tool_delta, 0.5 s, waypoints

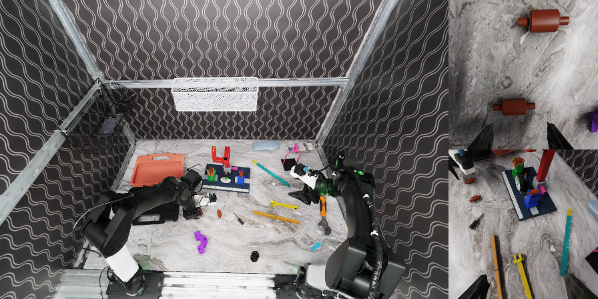R 252 646 375, -64 64 43, 46 -12 88, 74. L -147 832 356, 20 98 2, 24 -3 -97, 54. Camera 870, -2 75 66, 100 3 0

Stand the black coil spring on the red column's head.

R500500500500500500501 L596606481494537516501
